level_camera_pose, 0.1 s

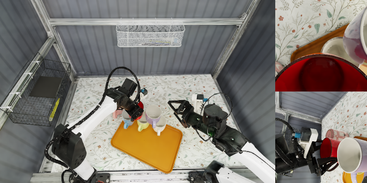R 163 576 362, -65 29 70, 42 91 1, 97. L -17 698 438, 34 89 30, 62 3 -78, 89. Camera 882, -1 78 63, 100 1 0
R541644341435529570542591501097 L496674360534589530562503422089

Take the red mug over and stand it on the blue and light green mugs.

L496675360533590529562502422047
